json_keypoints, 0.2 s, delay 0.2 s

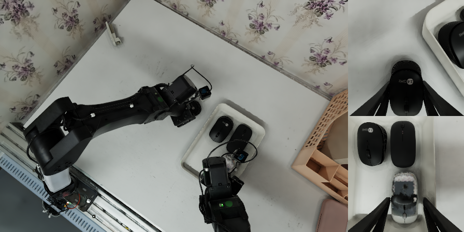R 312 -94 38, 48 -2 -88, -1 -100 2, 64. L 428 117 26, 39 -26 -88, -54 -84 0, 58. Camera 201 23 809, 22 15 -96, 55 -83 0
{"right": {"points": [254.1, -91.3, 143.0, 312.0, -51.9, 37.0, 311.2, -135.4, 38.4]}, "left": {"points": [380.7, 147.4, 132.2, 406.8, 83.9, 26.4, 449.2, 149.3, 26.2]}}

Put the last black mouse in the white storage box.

{"right": {"points": [234.7, -182.5, 221.4, 295.0, -141.5, 117.6, 294.3, -224.3, 117.4]}, "left": {"points": [322.4, 87.7, 209.0, 366.4, 34.6, 105.2, 390.2, 97.4, 104.8]}}
